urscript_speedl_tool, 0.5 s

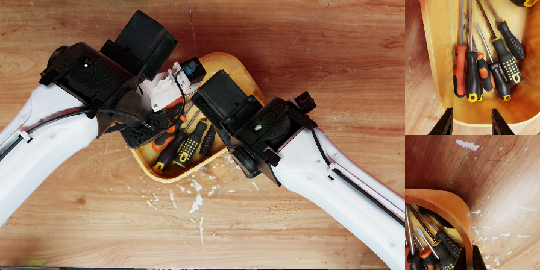R 68 697 112, -2 99 17, 52 15 -84, 5. L -90 654 142, 11 99 6, 52 -1 -86, 44. Camera 757, 0 99 17, 100 0 0

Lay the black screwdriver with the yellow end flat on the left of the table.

speedl(in_tool([-0.002, 0.001, 0.000, 0.00, 0.00, 0.00]), a=5) # right
rq_move(255) # right
speedl(in_tool([-0.011, -0.004, 0.067, 0.01, -0.01, -0.06]), a=5) # left
rq_move(135) # left
